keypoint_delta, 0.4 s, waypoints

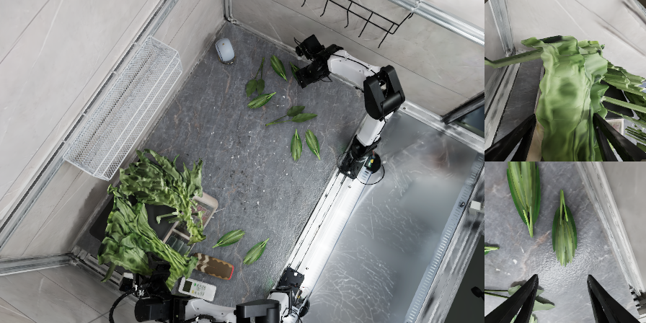R 262 1250 617, -9 98 16, 88 0 47, 71. L -320 1156 -93, -57 49 66, 51 -42 75, 83. Camera 1312, 0 98 22, 100 0 0

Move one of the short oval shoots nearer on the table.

R500500500504500502496500497 L525435470492511496499511480
